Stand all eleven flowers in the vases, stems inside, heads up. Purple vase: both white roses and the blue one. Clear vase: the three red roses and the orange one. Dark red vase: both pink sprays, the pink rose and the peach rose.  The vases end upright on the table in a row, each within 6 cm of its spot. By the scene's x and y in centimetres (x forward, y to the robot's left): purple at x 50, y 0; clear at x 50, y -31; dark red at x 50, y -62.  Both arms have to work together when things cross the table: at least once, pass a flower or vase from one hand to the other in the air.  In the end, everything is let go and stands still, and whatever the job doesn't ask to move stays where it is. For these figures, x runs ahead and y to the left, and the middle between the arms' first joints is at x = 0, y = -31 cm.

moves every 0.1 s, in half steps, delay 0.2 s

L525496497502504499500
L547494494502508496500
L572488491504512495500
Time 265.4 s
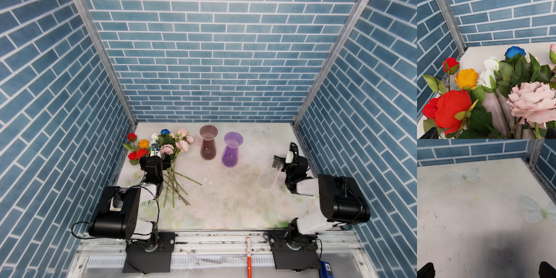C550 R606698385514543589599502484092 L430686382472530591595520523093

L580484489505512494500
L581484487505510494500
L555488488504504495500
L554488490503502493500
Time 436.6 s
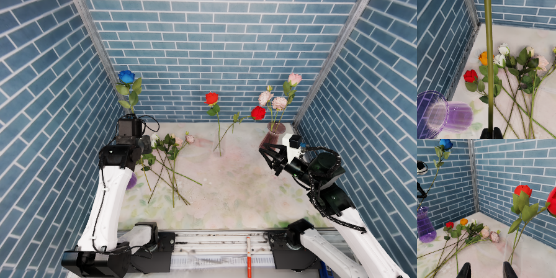C550 R548623344426501567567504574028 L427638362471564571595512528004

R507488493505506497500 L453422481537490518498
R509490496505506497500 L448414475540488519498
R509490496505504497500 L449404469544488521498
R507490495503504498500 L456398468546490521498
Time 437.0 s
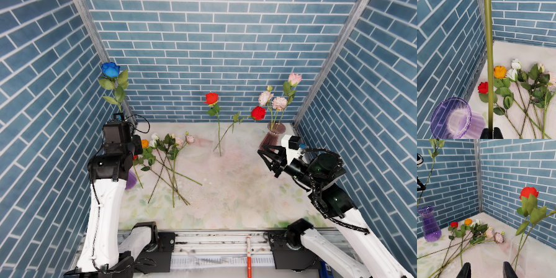C550 R547622342425500566566503575028 L420629357464553577593514534004

R507490495 L459402470545490520498
R505492497 L464402469545490520498
R502498499 L467396467546492521498
L472404471544494521498
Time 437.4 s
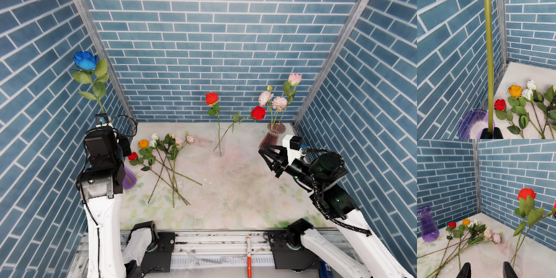C550 R547621341426500567567502574028 L412617349454536581589515544004

L465402478546492524498
L461398486549492525498
L468412493542496522498
L469426514538498520498
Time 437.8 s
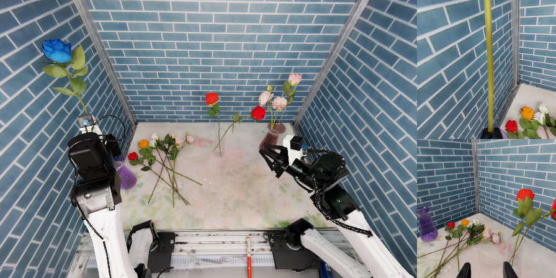C550 R548620341426500568568501574028 L406606344446518582584514552004

L472440529531502517498
L467452537527502515498
L466460536524500513498
L478462525521500512498
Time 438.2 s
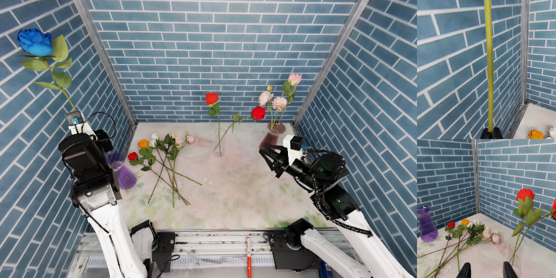C550 R548620341426500567567501574028 L400600346443506582582512556004

L487462516521502512498
L490462510521500512498
L490466510517500510498
L489472512516500509498
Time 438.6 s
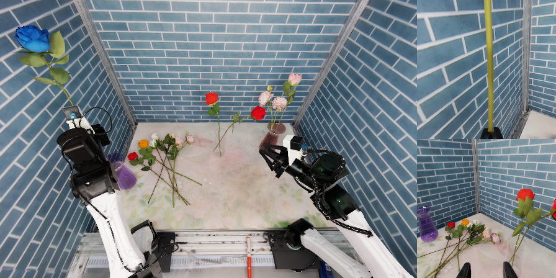C550 R548620341426500567567501574028 L396600351443503582582512556004

L489474512513500508498
L488474508516500509498
L488472508516498509498
L492472503516498509498
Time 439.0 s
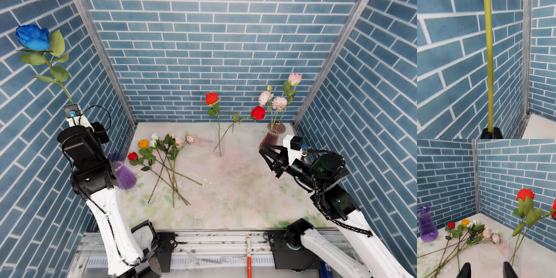C550 R548620341426500567567501574028 L395600354443502582582512556004

L496470498513498508498
L498472494513498508498
L500472493513498508498
L500470493513498508498
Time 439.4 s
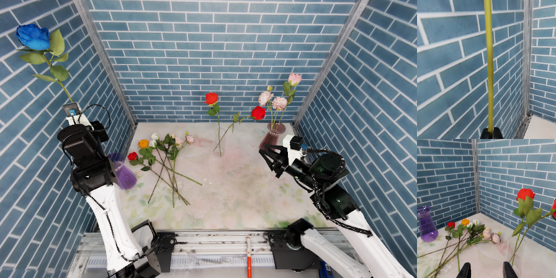C550 R548620341426500567567501574028 L393600355443501582582512556004

L500470493513498508498
L498474494512498506498
L498482497509500506498
L498490497505500504498
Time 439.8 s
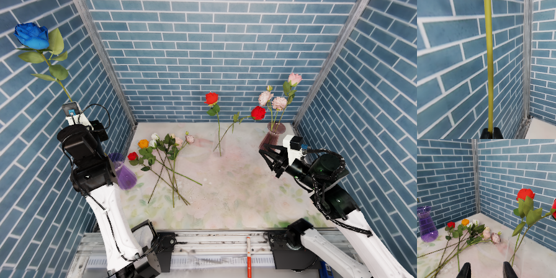C550 R548620341426500567567501574028 L393599355443499582582512556004

L498494497
L503496498
L503498498
hold
